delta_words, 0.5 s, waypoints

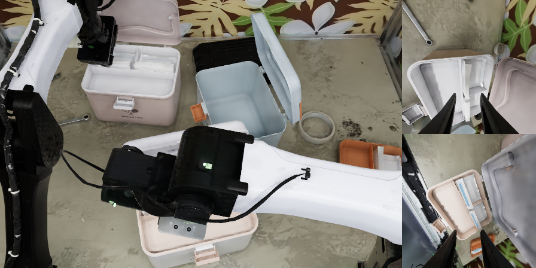R -23 556 230, -7 93 36, 18 -35 92, 42. L -211 616 607, 3 93 36, 9 -36 93, 42. Camera 789, 0 84 54, 100 0 0

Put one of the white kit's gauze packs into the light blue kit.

R left 30 down 53 away 13 tipnear 2 ccw 19 tipright 8 open 1 L right 0 close 1
